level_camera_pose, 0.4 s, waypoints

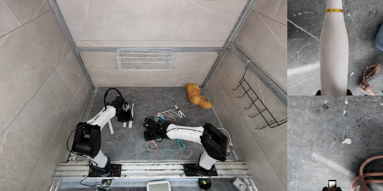R 26 834 323, -40 90 19, 89 32 33, 9. L -93 787 433, 47 88 12, 88 -47 0, 23. Camera 886, 0 76 65, 100 -1 0
R506709331460590519589532533009 L477697358547588512588453500023

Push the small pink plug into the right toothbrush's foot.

R498703346439575526579559515000 L479695357554584511584446496000
